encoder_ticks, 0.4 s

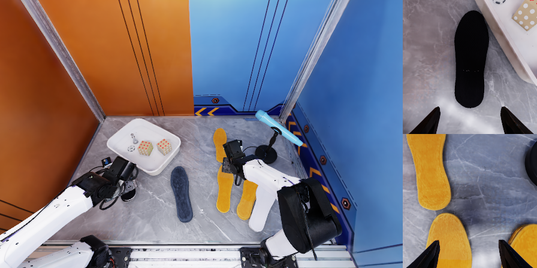R joints 21 92 53 -24 15 26, 355 -218 66, 50 -11 -86, -16 -99 3, 68. L joints -26 65 46 -52 -25 -52, 236 265 118, 44 26 -86, 51 -86 0, 76. Camera -61 -64 788, 65 0 -76, 0 -100 -1
2284,3099,2650,1771,2224,2338,68,1753,2791,2566,1454,1760,1454,76

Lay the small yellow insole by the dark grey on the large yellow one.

2275,3213,2775,1807,2185,2261,68,1753,2791,2566,1454,1760,1454,76
